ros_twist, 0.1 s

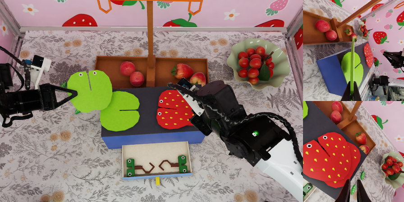R 299 -133 232, 66 16 -73, 61 -68 40, 13. L 333 227 223, 38 -84 -39, -30 -51 81, 3. Camera 5 -6 867, 43 1 -90, 0 -100 -1

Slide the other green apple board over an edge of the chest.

right_twist: {linear: {x: 0.034, y: 0.111, z: -0.013}, angular: {x: -0.23, y: -0.03, z: 0.32}}
right_gripper: {position: 0.012}
left_twist: {linear: {x: 0.013, y: 0.043, z: 0.021}, angular: {x: 0.13, y: -0.35, z: 0.14}}
left_gripper: {position: 0.000}
